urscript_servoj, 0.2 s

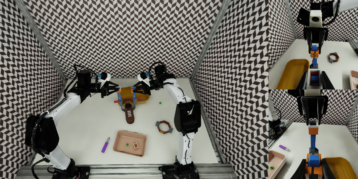R joints 10 116 104 -50 -76 -64, 403 -57 265, -8 97 -22, 100 9 3, 24. L joints -14 98 78 -5 65 25, 390 48 294, 14 -97 -18, -99 -14 -2, 24. Camera -114 -56 892, 63 0 -77, -1 -100 -1
servoj([0.1799, 2.0227, 1.8147, -0.8665, -1.3261, -1.1096]) # right
rq_move(188) # right
servoj([-0.2496, 1.7093, 1.3641, -0.0836, 1.1292, 0.4339]) # left
rq_move(189) # left

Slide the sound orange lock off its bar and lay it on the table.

servoj([0.1605, 2.0157, 1.9864, -1.0801, -1.3716, -1.1358]) # right
rq_move(254) # right
servoj([-0.1953, 1.6400, 1.4308, -0.2745, 1.1855, 0.5074]) # left
rq_move(255) # left
